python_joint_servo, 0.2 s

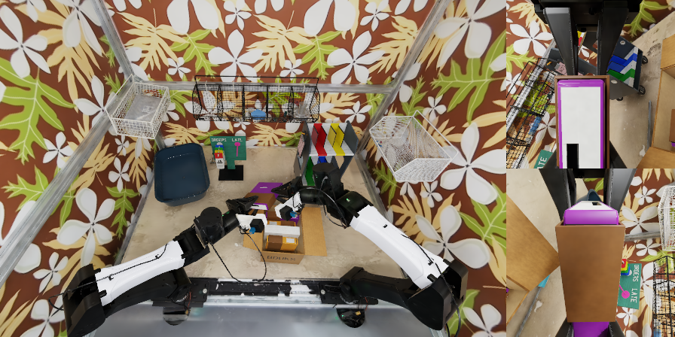R joints 33 68 60 -23 -32 -89, 254 -35 277, 32 84 -45, 44 28 85, 22. L joints -52 52 29 19 -5 58, 224 34 269, 67 -74 -8, -44 -30 -85, 27. Camera -130 44 880, 63 0 -77, 1 -100 1
right.servo_j([0.570, 1.181, 1.051, -0.403, -0.555, -1.562])
right.gripper.move(0.022)
left.servo_j([-0.914, 0.901, 0.514, 0.335, -0.083, 1.011])
left.gripper.move(0.027)

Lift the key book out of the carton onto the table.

right.gripper.move(0.000)
left.servo_j([-0.904, 0.918, 0.528, 0.329, -0.066, 1.018])
left.gripper.move(0.025)
